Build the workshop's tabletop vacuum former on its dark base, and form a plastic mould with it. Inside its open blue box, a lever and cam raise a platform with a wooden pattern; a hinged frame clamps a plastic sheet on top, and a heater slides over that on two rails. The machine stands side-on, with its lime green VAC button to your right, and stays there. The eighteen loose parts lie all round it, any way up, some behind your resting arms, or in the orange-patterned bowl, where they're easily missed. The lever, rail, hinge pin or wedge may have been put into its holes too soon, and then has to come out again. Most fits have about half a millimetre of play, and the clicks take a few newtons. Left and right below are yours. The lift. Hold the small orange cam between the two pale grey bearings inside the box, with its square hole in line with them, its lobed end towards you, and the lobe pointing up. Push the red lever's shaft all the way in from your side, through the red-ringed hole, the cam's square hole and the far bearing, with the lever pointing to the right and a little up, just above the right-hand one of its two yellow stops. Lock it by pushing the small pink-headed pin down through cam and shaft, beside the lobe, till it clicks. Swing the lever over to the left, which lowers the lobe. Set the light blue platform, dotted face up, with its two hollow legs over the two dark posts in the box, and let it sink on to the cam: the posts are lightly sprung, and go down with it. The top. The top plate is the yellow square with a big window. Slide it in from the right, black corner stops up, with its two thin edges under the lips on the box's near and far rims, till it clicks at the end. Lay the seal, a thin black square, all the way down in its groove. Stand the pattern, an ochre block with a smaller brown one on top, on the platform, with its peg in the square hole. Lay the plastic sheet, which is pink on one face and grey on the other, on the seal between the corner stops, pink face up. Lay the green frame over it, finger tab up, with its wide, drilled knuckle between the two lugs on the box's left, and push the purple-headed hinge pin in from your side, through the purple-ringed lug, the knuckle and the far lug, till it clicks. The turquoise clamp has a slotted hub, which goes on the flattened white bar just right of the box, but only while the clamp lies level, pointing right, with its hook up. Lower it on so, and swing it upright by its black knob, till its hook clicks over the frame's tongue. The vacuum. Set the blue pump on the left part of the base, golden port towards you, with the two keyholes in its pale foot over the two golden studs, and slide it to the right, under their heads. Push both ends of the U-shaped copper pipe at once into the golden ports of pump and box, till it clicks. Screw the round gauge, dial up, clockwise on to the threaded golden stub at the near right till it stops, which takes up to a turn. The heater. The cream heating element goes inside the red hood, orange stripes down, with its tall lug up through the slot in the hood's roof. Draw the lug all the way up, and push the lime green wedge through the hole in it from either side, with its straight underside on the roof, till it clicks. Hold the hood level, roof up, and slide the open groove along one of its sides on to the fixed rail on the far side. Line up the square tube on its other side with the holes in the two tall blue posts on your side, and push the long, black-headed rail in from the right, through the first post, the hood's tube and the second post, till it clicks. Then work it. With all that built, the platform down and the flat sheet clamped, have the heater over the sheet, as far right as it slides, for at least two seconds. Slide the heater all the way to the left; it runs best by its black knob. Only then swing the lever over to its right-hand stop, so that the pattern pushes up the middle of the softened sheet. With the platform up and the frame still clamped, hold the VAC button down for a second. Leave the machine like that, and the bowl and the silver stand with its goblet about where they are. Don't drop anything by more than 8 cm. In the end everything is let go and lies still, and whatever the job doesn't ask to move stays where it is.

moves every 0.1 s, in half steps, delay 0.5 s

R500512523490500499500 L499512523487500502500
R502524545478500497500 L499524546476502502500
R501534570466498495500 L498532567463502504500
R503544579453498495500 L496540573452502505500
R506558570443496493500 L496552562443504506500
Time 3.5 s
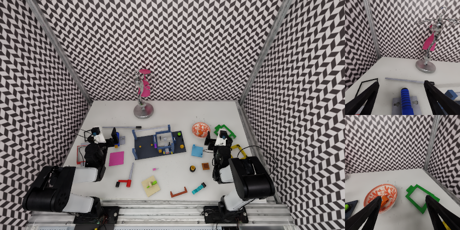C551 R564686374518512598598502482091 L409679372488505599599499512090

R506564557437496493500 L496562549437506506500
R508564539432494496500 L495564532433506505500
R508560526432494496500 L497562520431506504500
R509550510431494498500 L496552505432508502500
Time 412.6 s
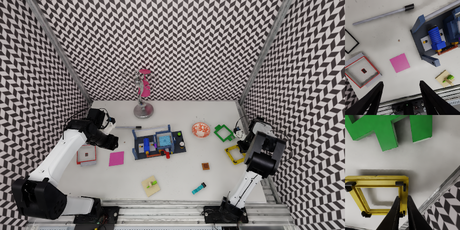C551 R603718355505600498594496535016 L422678349506597524596500473073

R506478506
R502490501
hold
R503504499
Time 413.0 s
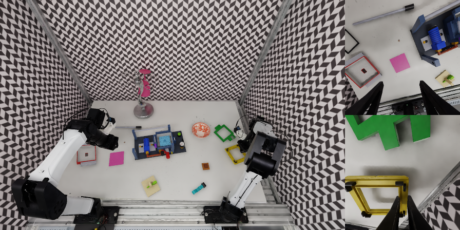C551 R603716355505600497594497535016 L422678349506597524596500473073

R502504501
R502504501
R502504501
hold
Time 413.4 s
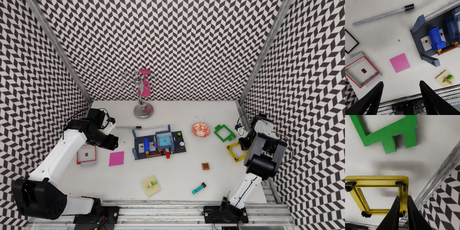C551 R604712357506600500594494535016 L422678349506597524596500473073

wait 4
R486486516
R471470530
R448446546498504499490
R426438551496506501490
R414450540491510501490
R414470528487514502490
R421486515484516503490
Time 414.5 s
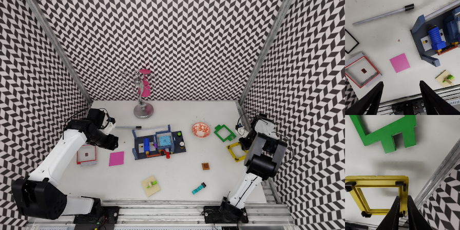C551 R604711358507600501594493534016 L422678349506597524596500473073

R421496515484516503490
R420502517489516501490
R417504520490516499490
R415508520492516499490
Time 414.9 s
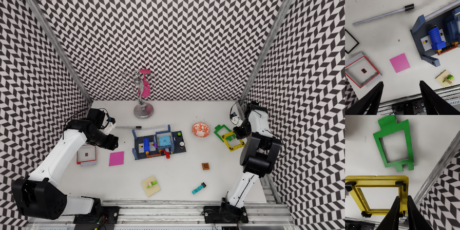C551 R594699369508599506593490536016 L422678349506597524596500473073

R414510521492516499490
R416512518492516497490
R415512513492516497490
R414512511494516498490
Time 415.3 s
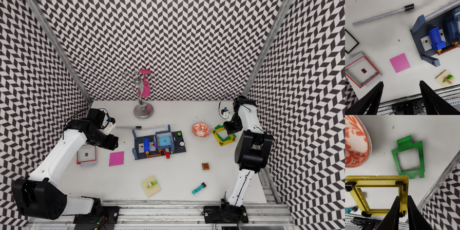C551 R581696374507600503594492533016 L422678349506597524596500473073

R415512509494516498490
R413514506495516496490
R412514504495516496490
R413516500495514496490
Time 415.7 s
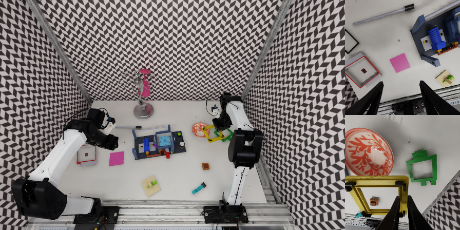C551 R567695378507600502595493530016 L422678349506597524596500473073

R415516496495514496490
R415518494497516497490
R414518492497516497490
R419520489497514497490
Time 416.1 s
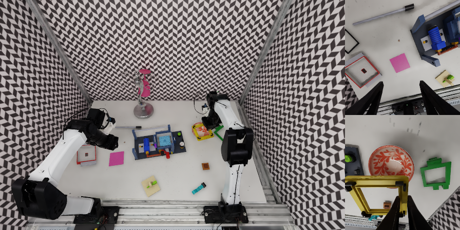C551 R552695381507600502596493526016 L422678349506597524596500473073

R429520491498514495490
R444522489498512495490
R456520491498512495490
R474526495498510495490
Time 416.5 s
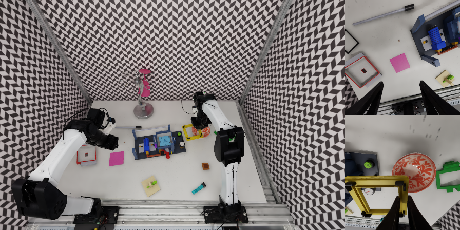C551 R537696381506600501597494523016 L422678349506597524596500473073

R484530499499508496490
R491534501499506496490
R492538499498506495490
R491540497498504495490
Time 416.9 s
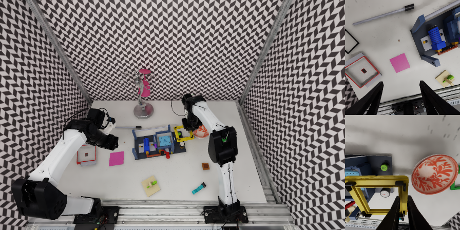C551 R526697379506600501598494520016 L422678349506597524596500473073

R492538497498502495490
R494538498498502495490
R496536499498502495490
R496536499498502495490
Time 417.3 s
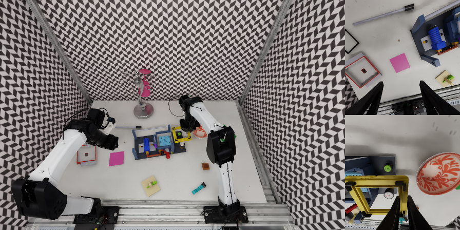C551 R523699378506600500598494518016 L422678349506597524596501473073

R497534497498502495490
R497530497498502495490
R497528497498502495490
R497524497498502495490
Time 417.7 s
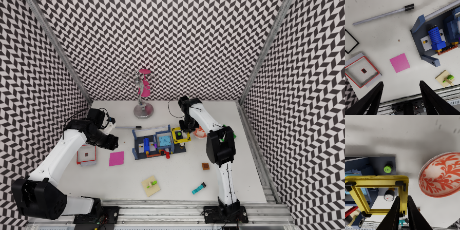C551 R523701378506600500598494517016 L422678349506597524596501473073

R497524497498502495490
R497522497498502495490
R499516497
R502506501
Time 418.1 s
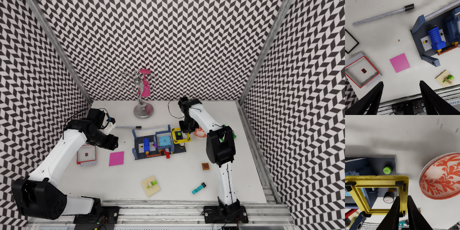C551 R523702378506600500598494517016 L422678349506597524596501473073

hold
hold
hold
hold
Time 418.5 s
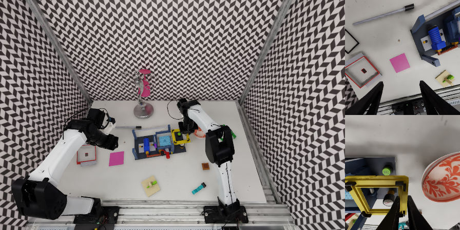C551 R522705378508600499598493517016 L422678349506597524596501473073

R502502501
R504504501
R502508501
R499510497
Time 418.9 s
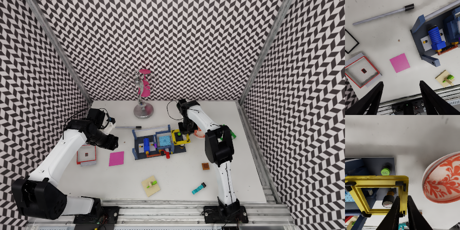C551 R522706378508600499598492516016 L422678349506597524596501473073

R499510497
R498510499502498501490
R498506499
R499506497
R501506498
R501504498
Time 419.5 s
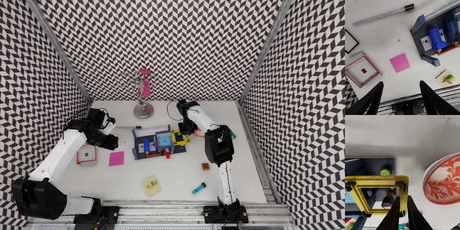C551 R522707378508600499598492516016 L422678349506597524596501473073

R501504498
R501504498
R501504498
R501504498
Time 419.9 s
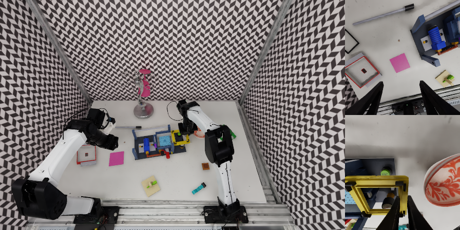C551 R522707378508600500598492516016 L422678349506597524596501473073

R501504498
R501504498
R501504498
R501504498
R501504498
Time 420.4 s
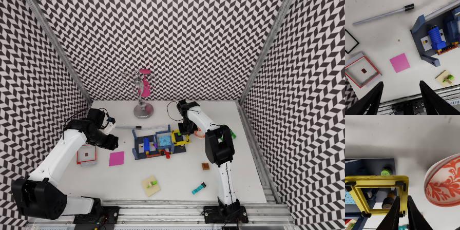C551 R522707378507600500598493516016 L422678349506597524596501473073

R497504497
R491504495
R487504495497500501490
R480504495
R477504494
R475504493499500504490
R482504496
R484504497
R484504497
R484504497
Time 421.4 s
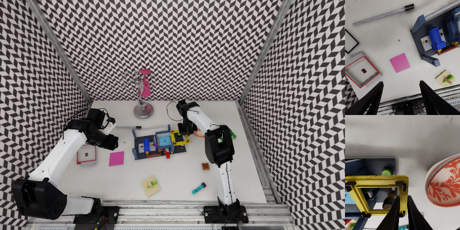C551 R521707378507600500598493516016 L422678349506597524596501473073

R484504497
R484504497
R486504497
R494504500
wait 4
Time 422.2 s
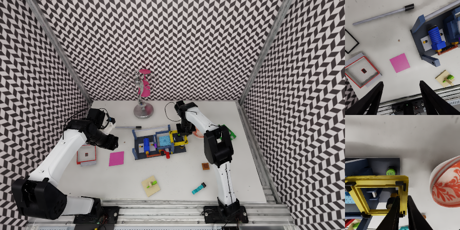C551 R519708377507600501598493517016 L422678349506597524596501473073

hold
hold
hold
hold
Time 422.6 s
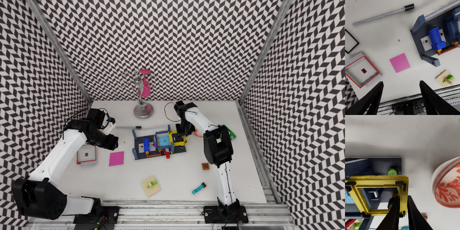C551 R518708377506600500599494516016 L422678349506597524596501473073

R492500497
R482500496
R472500495
R462500493
R455502491
R455500491
R470500494
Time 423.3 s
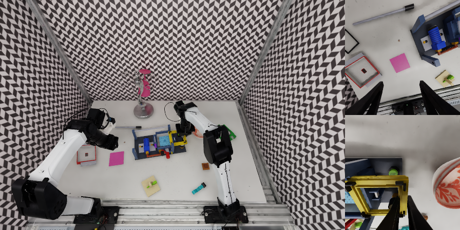C551 R518708377506600500599494516016 L422678349506597524596501473073

R480500495
R487500495502502501514
R491500497502500501507
R491500497502500501505
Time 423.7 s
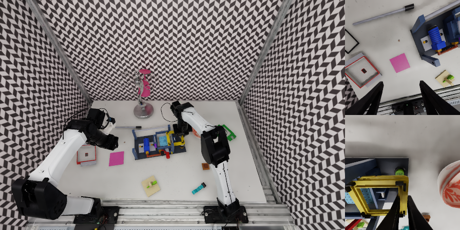C551 R514708377507600500598493517016 L422678349506597524596501473073

R496494499
R498490499
R501490498
R501488498
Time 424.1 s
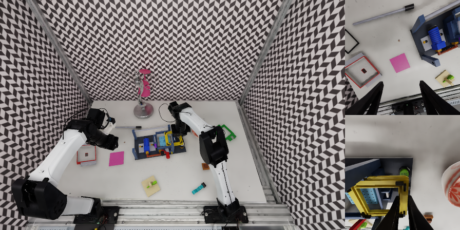C551 R511708376507600500598493516021 L422678349506597524596501473073

R500474500
R499458502
R499462504506502513518
R499468504511502525518
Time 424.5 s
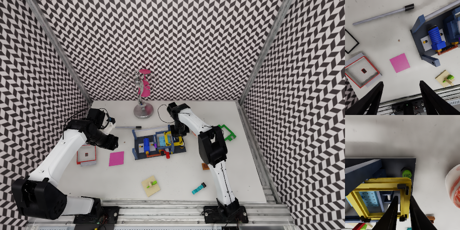C551 R510709376508600500598493516023 L422678349506597524596501473073

R494480500511502525531
R487482506512502521522
R479482518514502515511
R478488516513500513500
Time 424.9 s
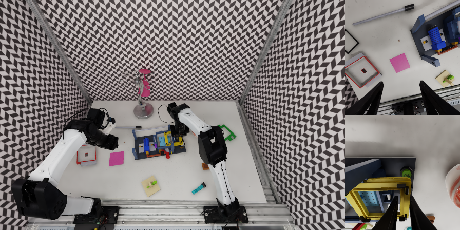C551 R510709376507600500598493516027 L422678349506597524596501473073

R483486511511500512500
R482482511509500511500
R478482509507500511500
R474482508508500509500
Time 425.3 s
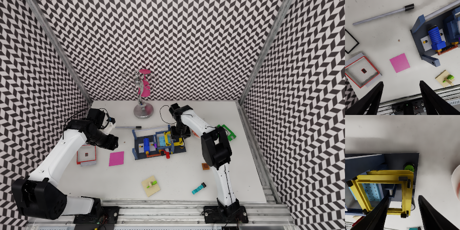C551 R510709374500600500599500515061 L422678349506597524596501473073

R471482509508500509500
R471482509508498509500
R471482509508498509500
R471480509508498509500
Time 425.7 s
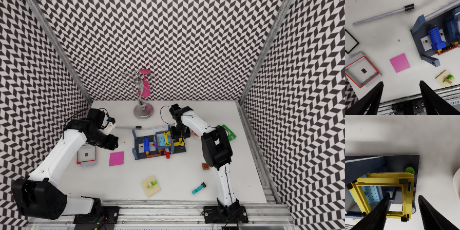C551 R509710374499600502599501515061 L422678349506597524596501473073

R471480509508498509500
R471482509508498509500
R471480509508498509500
R471482509507498511500
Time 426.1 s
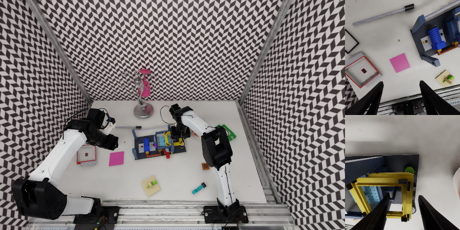C551 R509710374499600502599501514061 L422678349506597524596501473073

R473482510507496511500
R473482510507496511500
R473482510507498511500
R474484508507498511500
R477486507504498512500
R477488507504498512500
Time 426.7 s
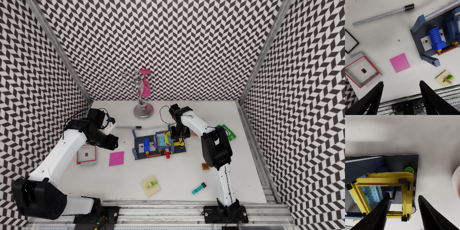C551 R510710374500600502599500513061 L422678349506597524596501473073

R477488507504498512500
R477488507504498512500
R477488507504498512500
R477488507504498512500
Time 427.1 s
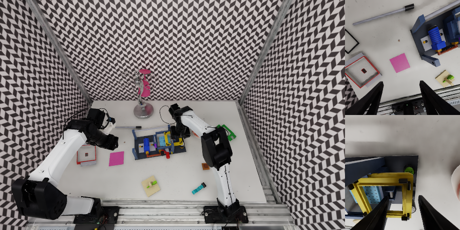C551 R509709374500600503599499513061 L422678349506597524596501473073

R477488507504498512500
R477488507504498512500
R477488507504498512500
R477488507504498512500
R468486506504496512500
R463484504504496512500
R459484503504496512500
R455488502502496511500
R457496496501496511500
R489506494
R485506495
R481506494
R477506492
R474506491
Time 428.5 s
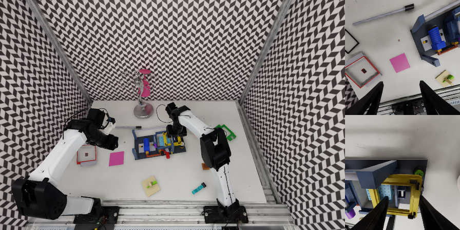C551 R503706375496600507599503515062 L422678349506597524596501473073

R469506492
R467506491
R474508491
R509526492492504491500
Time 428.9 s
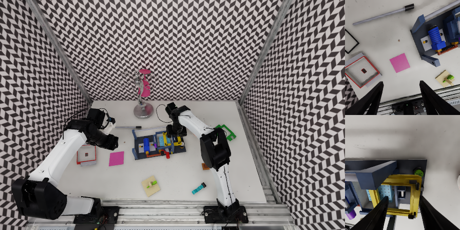C551 R503706376496600507599503514062 L422678349506597524596501473073

R544540496490510480500
R555546500489512475500
R557546500489510475500
R552546501490510473500
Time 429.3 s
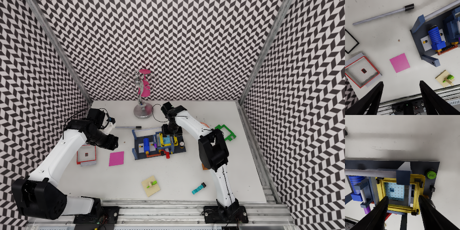C551 R493702375488599509598511518062 L422678349506597524596501473073

R551550499488508473500
R550554496488508473500
R555558493486510472500
R557560494485510470500
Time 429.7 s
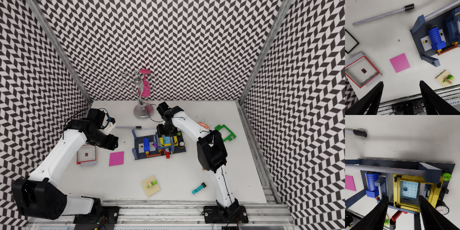C551 R488700374482598510597515520062 L422678349506597524596501473073

R556558496485510470500
R554558495487510470500
R561560494485510470500
R568558494485510470500
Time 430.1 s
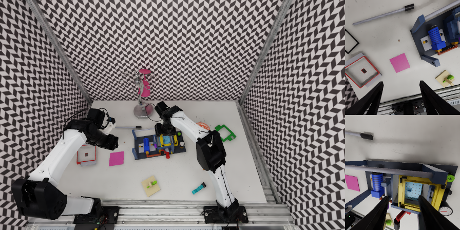C551 R485699374481598511597517520062 L422678349506597524596501473073

R567558495485508470500
R565558495486508472500
R565558495486508472500
R567558495486508472500
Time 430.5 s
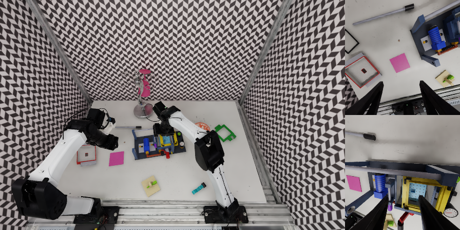C551 R482699374480597511597517520062 L422678349506597524596501473073

R566560497487508470500
R568560498487508470500
R568560498487508470500
R565554497488508473500
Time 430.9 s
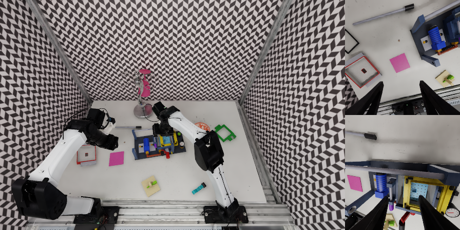C551 R481699373480597511596518519062 L422678349506597524596501473073

R556540498491506476500
R542522500495504484500
R522508499499502491500
R508502496
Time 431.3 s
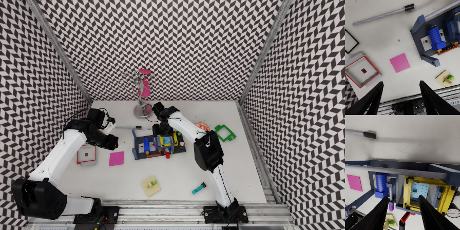C551 R482700373481598509597517519062 L422678349506597524596501473073

hold
hold
hold
R500490500
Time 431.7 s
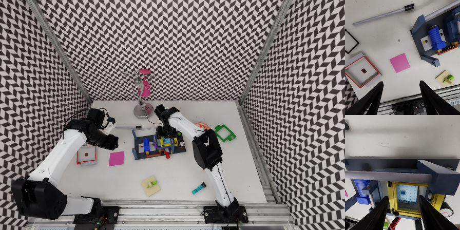C551 R489706373491599505599508515062 L422678349506597524596501473073

R504484501
R501476498
R496468494
R509468499
R525470507
R533470514504500506500
R544470513504502506500
R556472515506502502500
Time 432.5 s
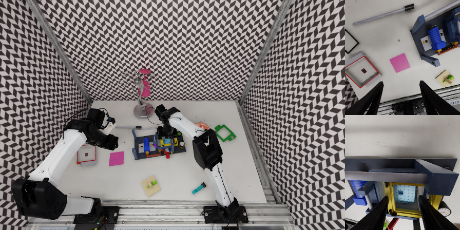C551 R490707372493600505599507515062 L422678349506597524596501473073

R568474517505504498500
R568476519505504498500
R552472516506500500500
R542468512508498503500
